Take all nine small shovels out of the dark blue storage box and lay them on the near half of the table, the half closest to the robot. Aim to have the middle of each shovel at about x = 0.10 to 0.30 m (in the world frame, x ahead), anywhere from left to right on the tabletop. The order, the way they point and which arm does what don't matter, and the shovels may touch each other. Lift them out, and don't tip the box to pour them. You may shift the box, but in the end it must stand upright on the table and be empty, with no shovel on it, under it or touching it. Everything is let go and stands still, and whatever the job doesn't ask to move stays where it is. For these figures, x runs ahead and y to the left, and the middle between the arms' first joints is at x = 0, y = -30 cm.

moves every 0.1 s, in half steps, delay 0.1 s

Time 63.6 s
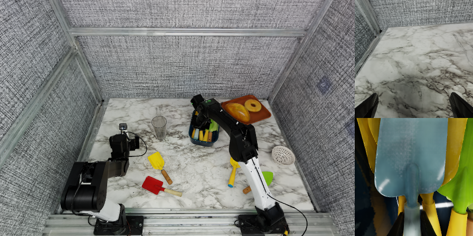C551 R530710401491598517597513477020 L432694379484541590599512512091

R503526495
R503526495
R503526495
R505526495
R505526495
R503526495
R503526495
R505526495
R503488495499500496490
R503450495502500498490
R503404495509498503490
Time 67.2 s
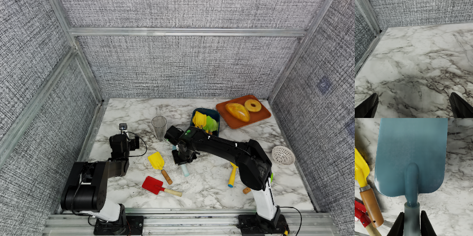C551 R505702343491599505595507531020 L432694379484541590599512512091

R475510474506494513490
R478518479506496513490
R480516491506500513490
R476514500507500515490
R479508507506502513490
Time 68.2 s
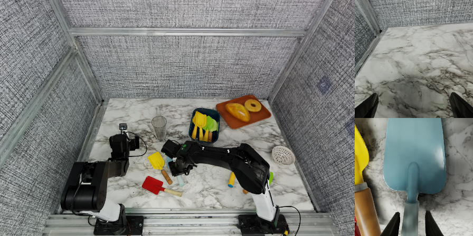C551 R501713337487599507592510538032 L432694379484541590599512512091

R498490500
R500492500
R500450502498506502500
R503408506500506502500
R516384536503512504500
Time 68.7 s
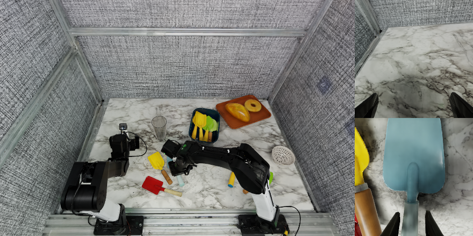C551 R501712337487599507593509536032 L432694379484541590599512512091

R533374564505518505500
R553404579505520503500
R566436584504520501500
R563462577504516499500
R540470548504508499500
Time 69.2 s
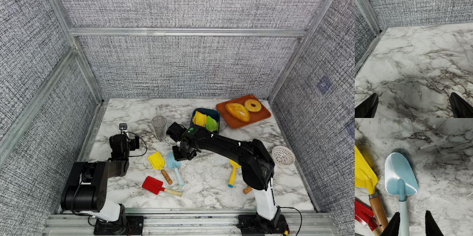C551 R506699350486599510596511524032 L432694379484541590599512512091

R533468551507506503500
R535470563507506503500
R543472576506508501500
R535476563506508501500
R534478559504508499500
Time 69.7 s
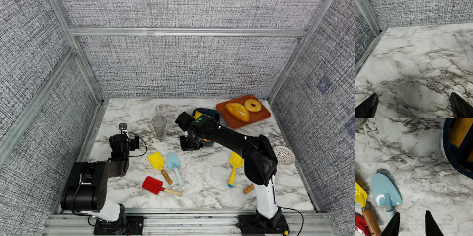C551 R514695362486598514598512517032 L432694379484541590599512512091

R538478557502508498500
R540470571504508497500
R535474555502506498500
R547460563502510498500
R552446571501512496500
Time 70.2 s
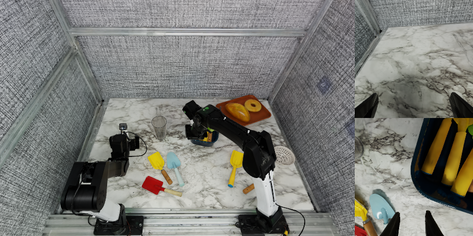C551 R520691374486598517599512509032 L432694379484541590599512512091

R553438577501514496500
R556442570501514496500
R548468531497508492500
R533492501492502491500
R520504487492498491500
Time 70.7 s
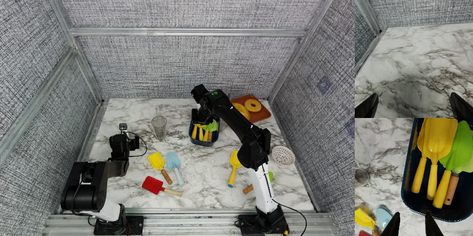C551 R527681389486597522599514500032 L432694379484541590599512512091

R511502492495498495500
R508498497
R506496499
R504496501
R505496503
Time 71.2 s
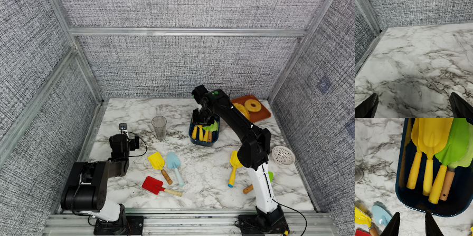C551 R528682387488598518599512500031 L432694379484541590599512512091

R503498504
hold
hold
R508526515499500496500
R516552526495502497500
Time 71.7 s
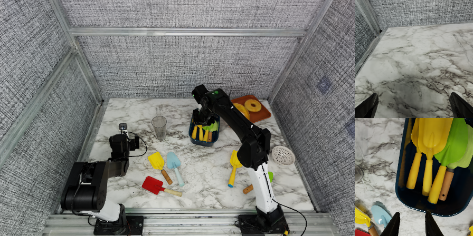C551 R529682387489598519599511501031 L432694379484541590599512512091

R515558528495502497500
R522570537495504497500
R524574539495502497500
R520570535495502497500
R515578532493502497500
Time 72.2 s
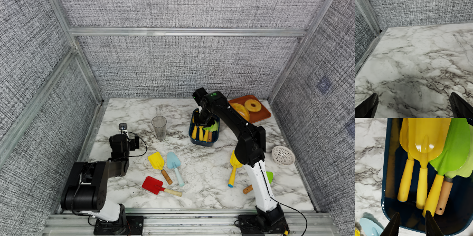C551 R532693393492599515600508499031 L432694379484541590599512512091

R511576529495502497500
R506564527498502498500
R504538524
R502530522
R499526520
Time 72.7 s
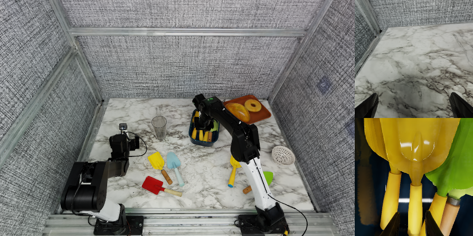C551 R534707396496599510600504498031 L432694379484541590599512512091

R499528516
R502536512
R505538505
R505536505
R505532505
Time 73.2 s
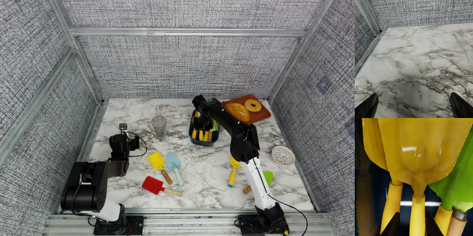C551 R533710398495599512600506498031 L432694379484541590599512512091

R505532505
R505534503
R504530499
R502526500
R500520498
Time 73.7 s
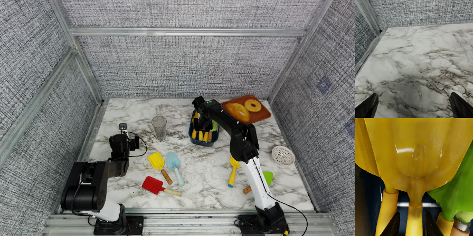C551 R534713399495599513600505498031 L432694379484541590599512512091

R500516498
R500516498
R500516498
R500512498
R500508498496500501469
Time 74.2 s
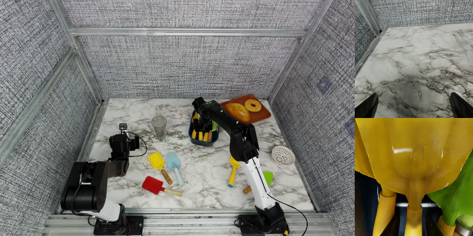C551 R534714399496599513600505498031 L432694379484541590599512512091

R500506498496500501469
R500504498496500501481
R500504498498500500481
R500504498498500500481
R500504498
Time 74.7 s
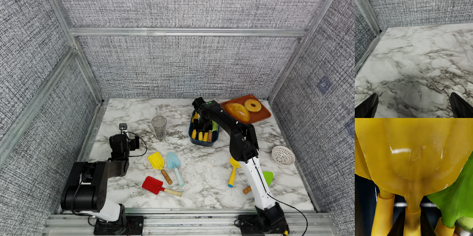C551 R534715399496599512600504498020 L432694379484541590599512512091

R500504498
hold
hold
R500504498
R500504498
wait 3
R500466498502500502490
R500430498505500503490
R496386488509500505490
